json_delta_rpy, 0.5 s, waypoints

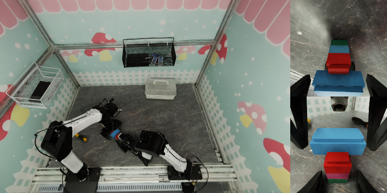R 214 107 18, 57 78 -24, 81 -59 0, 56. L 234 135 71, -15 -18 -97, 80 -60 -1, 91. Camera -100 -79 898, 62 0 -79, -1 -100 -1

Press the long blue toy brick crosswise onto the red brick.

{"right": {"position": {"x": -45.5, "y": -60.8, "z": 30.4}, "rotation": {"roll": -2.8, "pitch": 2.0, "yaw": 0.2}, "grip": 0.62}, "left": {"position": {"x": 9.2, "y": 10.6, "z": 68.9}, "rotation": {"roll": -0.2, "pitch": -0.7, "yaw": -0.2}, "grip": 1.00}}
